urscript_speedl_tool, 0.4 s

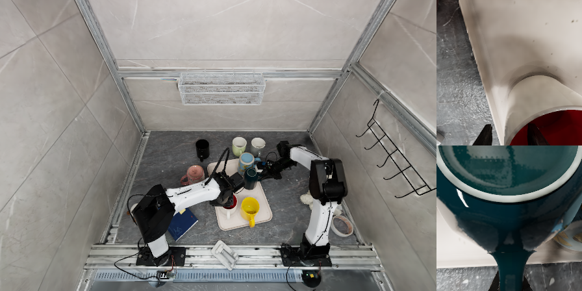R 241 839 478, -61 79 -9, -16 -1 99, 14. L 14 815 332, -2 98 19, 100 2 -1, 34. Camera 891, 0 77 64, 100 0 0

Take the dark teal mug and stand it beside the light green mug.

speedl(in_tool([0.112, -0.042, -0.059, -0.18, 0.01, 0.32]), a=5) # right
rq_move(255) # right
speedl(in_tool([0.022, -0.020, -0.132, -0.20, 0.09, -0.08]), a=5) # left
rq_move(162) # left
